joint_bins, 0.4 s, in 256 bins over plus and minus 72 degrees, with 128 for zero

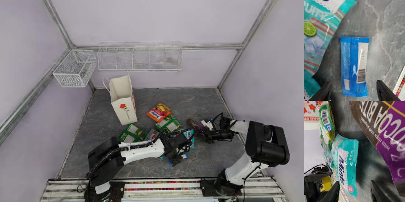R joints -17 103 48 -48 -56 -17, 265 -241 39, 13 82 -55, -5 -55 -83, 49. L joints -67 105 71 -35 3 0, 153 -80 52, 8 -35 -93, -92 -38 6, 70. Camera -47 58 792, 64 -1 -77, -2 -100 0

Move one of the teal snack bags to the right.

128 128 128 128 128 128 126 128 128 128 128 128 128 182
